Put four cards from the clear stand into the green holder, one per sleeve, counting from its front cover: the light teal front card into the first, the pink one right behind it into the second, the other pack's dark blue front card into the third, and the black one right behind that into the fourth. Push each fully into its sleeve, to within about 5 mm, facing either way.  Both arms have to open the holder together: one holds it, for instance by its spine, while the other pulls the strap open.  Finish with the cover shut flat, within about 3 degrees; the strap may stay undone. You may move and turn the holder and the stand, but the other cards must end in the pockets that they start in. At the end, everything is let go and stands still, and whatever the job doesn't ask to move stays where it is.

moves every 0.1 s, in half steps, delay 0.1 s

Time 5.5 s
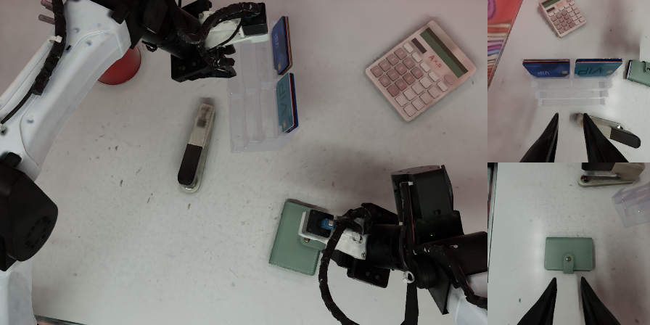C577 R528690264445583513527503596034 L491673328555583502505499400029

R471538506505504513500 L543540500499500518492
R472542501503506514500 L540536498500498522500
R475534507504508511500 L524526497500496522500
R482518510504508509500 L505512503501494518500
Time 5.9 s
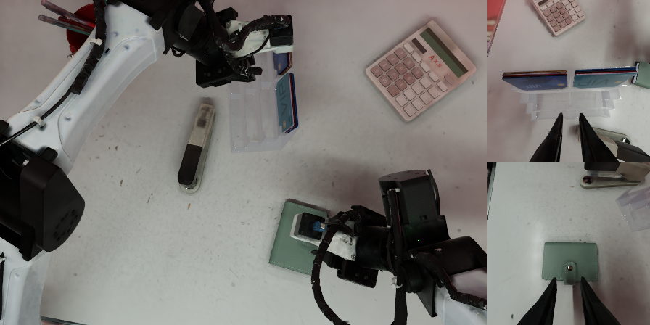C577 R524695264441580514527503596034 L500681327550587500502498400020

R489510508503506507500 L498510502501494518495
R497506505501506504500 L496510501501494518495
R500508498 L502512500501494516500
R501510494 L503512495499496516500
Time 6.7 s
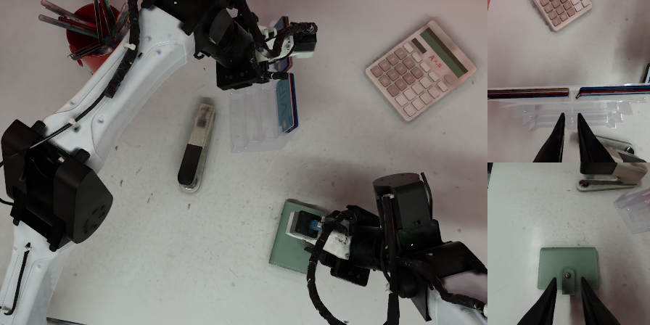C577 R523697265440578517530502595034 L504684328543590501504499400015

L492500500500496510500
L490498500500496510500
L487496498502496510500
L487498498502496510500
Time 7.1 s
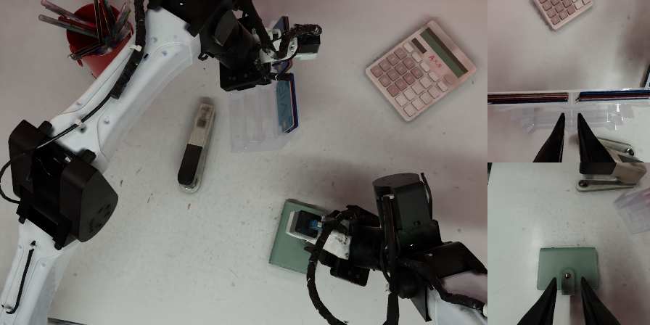C577 R523697265440578517530502595034 L505685328542591501504499400015

L487498496500498510500
L491498496500498508500
L493496497
hold
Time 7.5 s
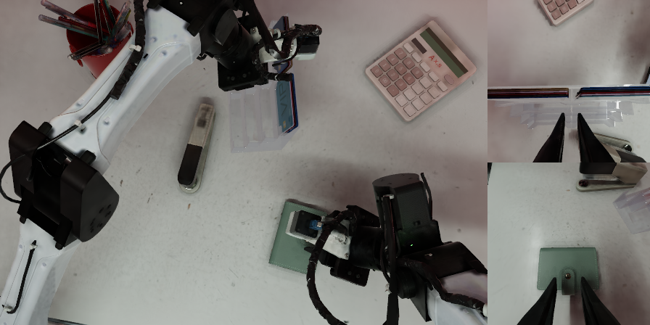C577 R523697265440578517530502595034 L503685328539592501505499400015

hold
hold
hold
R500506498
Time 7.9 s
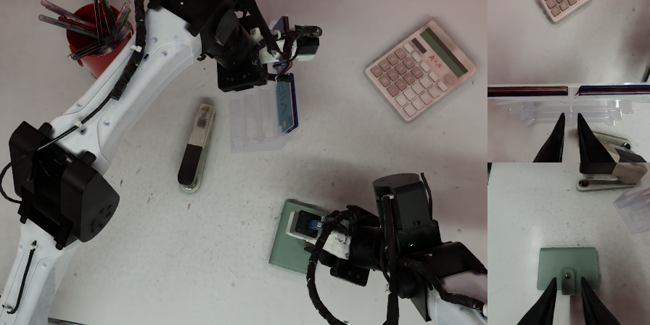C577 R523697265440578517530502595034 L503685328538593501505499400015

R500512498
R500512500
R499512504
R497510507
R499508506
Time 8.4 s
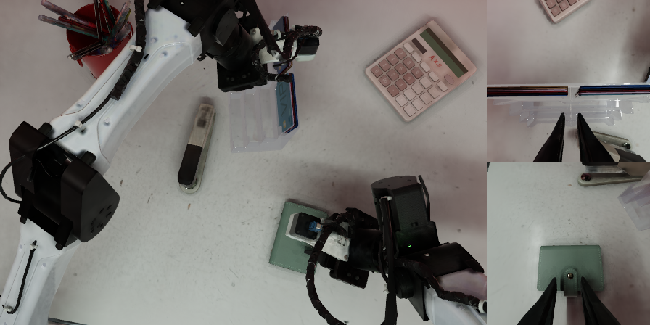C577 R523699264440578516530504595034 L503685328538593501505499400015

R499510506
R497510507
R497508507
R499510506
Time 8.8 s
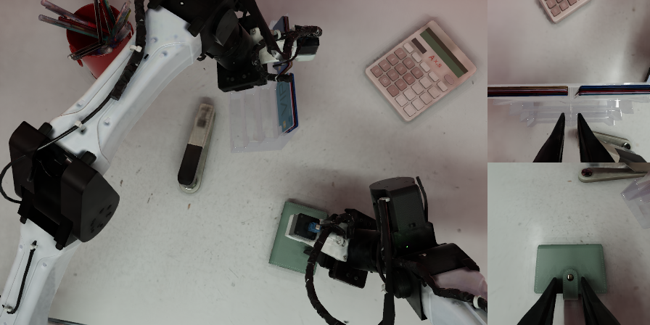C577 R523701264440578516530503595034 L503685328538593501505499400015

R499516504
R500500500
R500500500500500500500
hold
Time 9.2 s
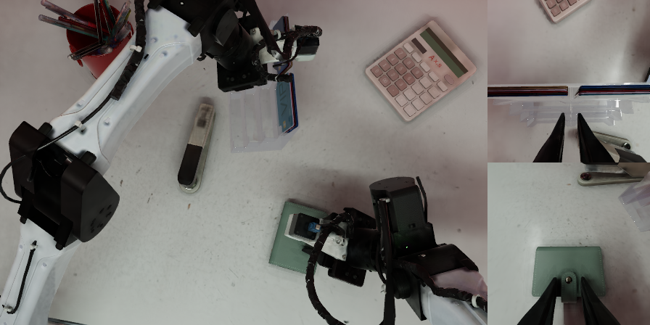C577 R522701265439577517530502595034 L503685328538593501505499400015

hold
L506504501
L511508502
L511508502
L513512502
L513516502
L511518502
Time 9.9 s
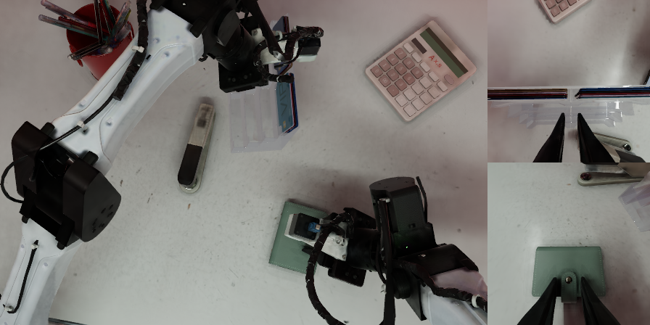C577 R522701265439577517530502595034 L504685328538593501505499400015

L509522502
L506526501
L504528499
L504526499
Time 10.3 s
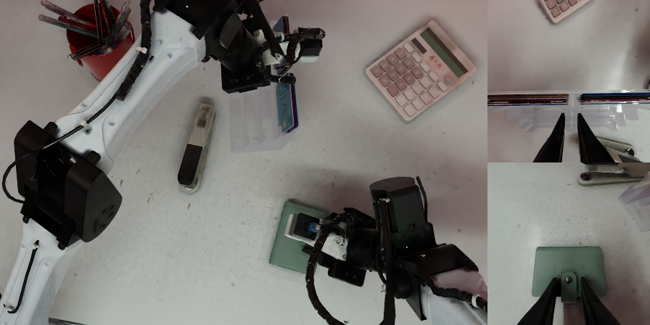C577 R522701265439577517530502595034 L504687328538592502505500400015

L504524499
L502522498
L497518496
L500500500500500500500
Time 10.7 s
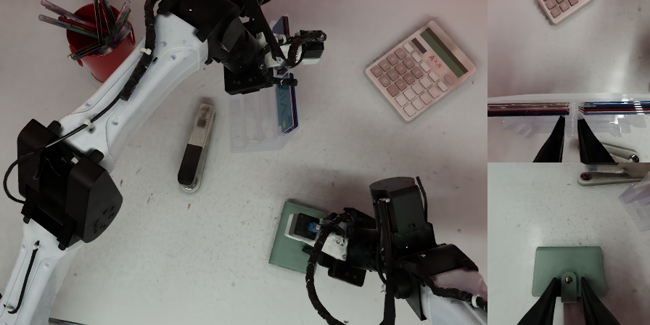C577 R522701265439577517530502595034 L505689328539592502505500400015

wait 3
L500502498
L498504498
L498506498
L496510499
L495510497
L497508496
L496510499
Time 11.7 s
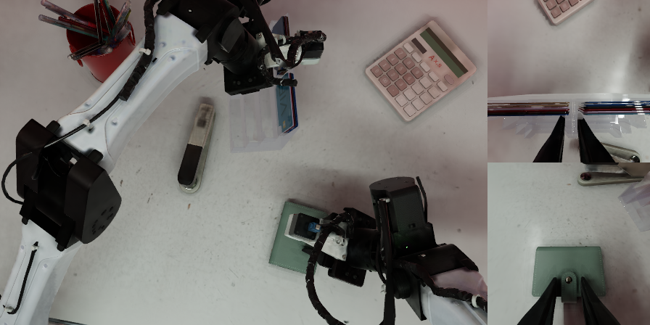C577 R522701265439577517530502595034 L505689328540592503505501400015

L495510497
L495510497
L495510497
L495510497
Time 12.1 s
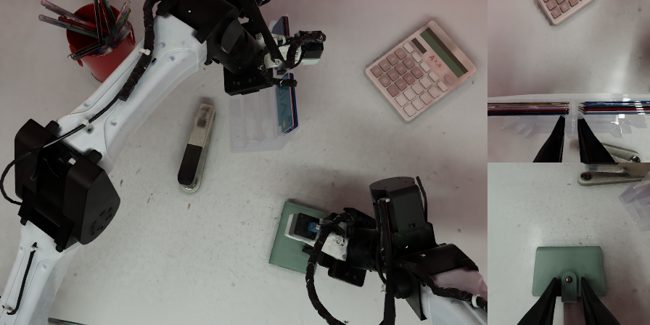C577 R522701265439577517530503595034 L505689328540592503505501400015

L495508497
L496510499
L495510497
R500500500500500500488 L498508498498500502495
R500500500500500500488 L498508498498500502495
R500500500500500500482 L498508498498500502494
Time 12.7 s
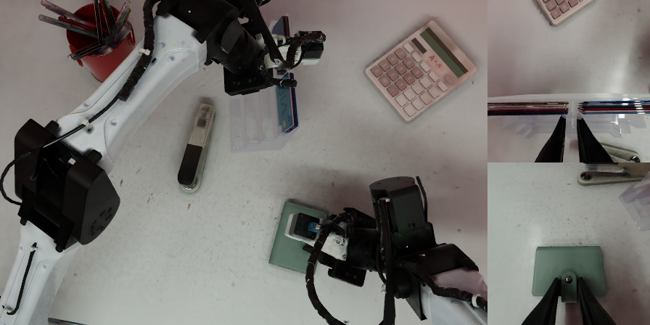C577 R522701265439577517530503595026 L506688328540592503505501400012

R500500500500500500488 L498508498
R500500500500500500479 L498506498498500502491
R500500500500500500480 L498506498498500502494
R500500500500500500480 L498506498
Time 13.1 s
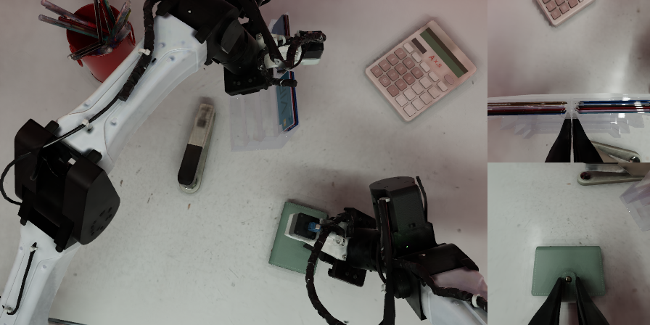C577 R522701265439577517530503595020 L506688328540591503505501400001

L498506498
L498506498
L498506498
L498506498
L498506498
L498506498
L498506498
L498506498
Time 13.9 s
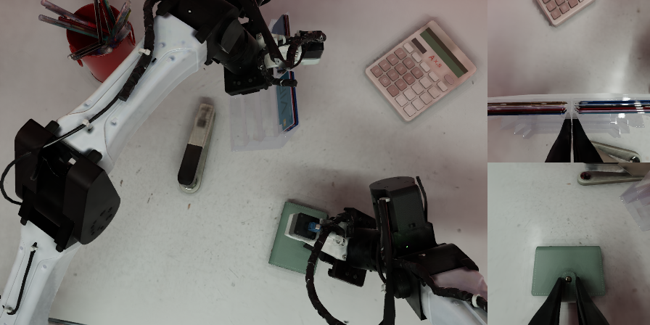C577 R522701265439577517530503595020 L506688328540591503505501400001

L498506498
L498506498
L498506498
L498506498
L498506498
L498506498
L498506498
L498506498
L498504498
L498504498
L498504498
L498504498
L498504498
L498504498
R506494489 L500500498
R512488477 L500496500
R525488452500496500490 L500492498
R531490439502494502490 L499488496
R526490454504494501490 L499488496
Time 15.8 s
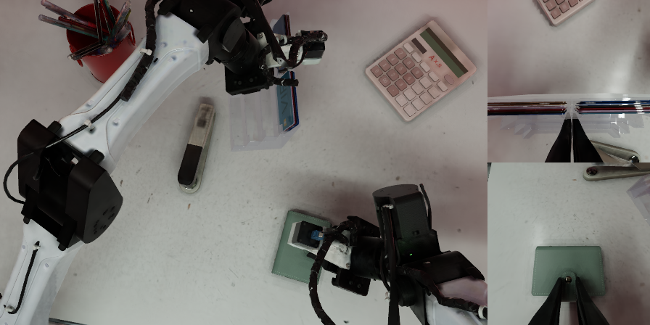C577 R525701259440579515530505595020 L506688328540592502505501400001

R519490462507492503490 L501486494
R514490469507492505490 L500484492
R514490469507492507490 L500484490
R511490471507492507490 L500484488
